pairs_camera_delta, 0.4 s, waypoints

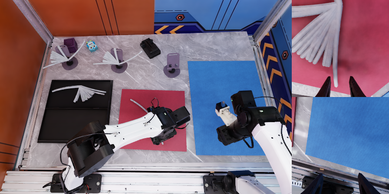R 317 152 746, 2 40 92, 94 -32 12, 58. L 68 169 831, 6 38 92, 91 -39 10, 31. Camera 863, -2 -40 -92

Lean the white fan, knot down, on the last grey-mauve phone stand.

R: position x=+0 y=+0 z=+0 grip=+1 | L: position x=-6 y=+10 z=+12 rotation rx=-1.1 ry=-1.5 rz=+0.7 grip=+1
